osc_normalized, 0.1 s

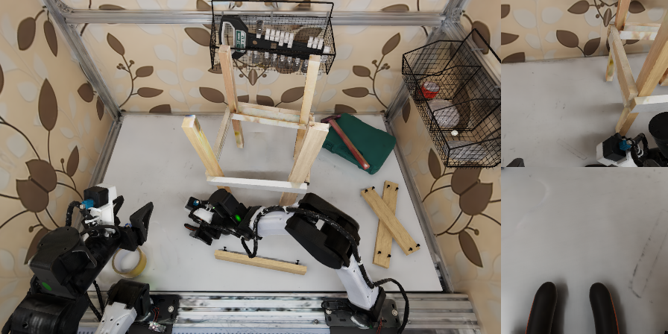R 256 172 20, 21 77 -61, 96 -26 -1, 93. L 170 260 314, 93 -25 -29, -24 -97 7, 67. Camera -98 -1 873, 55 1 -83, 2 -100 0

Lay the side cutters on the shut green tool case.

[0.000, 0.000, 0.000, 0.000, 0.000, 0.000, -1.00, 0.000, 0.000, 0.000, 0.000, 0.000, 0.000, -0.47]
